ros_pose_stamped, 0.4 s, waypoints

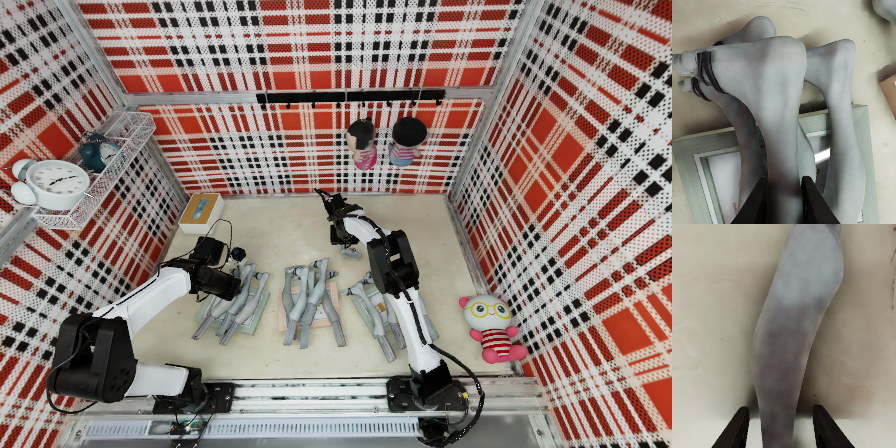R 509 -105 15, 34 1 -94, 1 -100 -1, 47. L 281 241 71, 26 -15 -95, -41 -91 3, 22. Camera -128 -83 876, 64 1 -77, -1 -100 -2
right_pose: {position: {x: 0.5085, y: -0.1052, z: 0.0149}, orientation: {x: -0.985, y: -0.006, z: -0.174, w: 0.004}}
right_gripper: {position: 0.0467}
left_pose: {position: {x: 0.2811, y: 0.2412, z: 0.0712}, orientation: {x: 0.966, y: -0.206, z: 0.147, w: 0.047}}
left_gripper: {position: 0.0220}

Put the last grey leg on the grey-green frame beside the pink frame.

right_pose: {position: {x: 0.5089, y: -0.1029, z: 0.0190}, orientation: {x: -0.984, y: -0.007, z: -0.179, w: 0.005}}
right_gripper: {position: 0.0412}
left_pose: {position: {x: 0.2793, y: 0.2435, z: 0.0696}, orientation: {x: 0.967, y: -0.206, z: 0.146, w: 0.041}}
left_gripper: {position: 0.0053}
